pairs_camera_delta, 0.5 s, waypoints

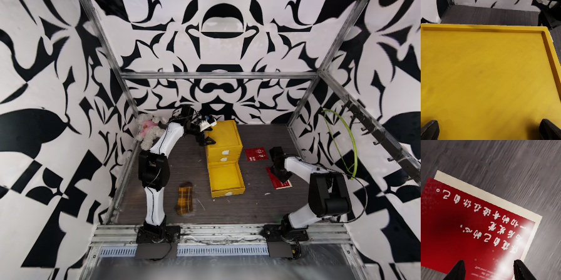R 410 211 919, 38 47 80, 54 58 -60, 42. L 8 -24 868, 82 24 52, 16 77 -61, 89. Camera 894, 2 -63 -78

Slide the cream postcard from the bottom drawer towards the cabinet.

R: position x=+55 y=-3 z=+36 rotation rx=+8.7 ry=+19.6 rz=+13.6 grip=+1 | L: position x=-5 y=+11 z=+12 rotation rx=-1.3 ry=-2.2 rz=+1.5 grip=+1
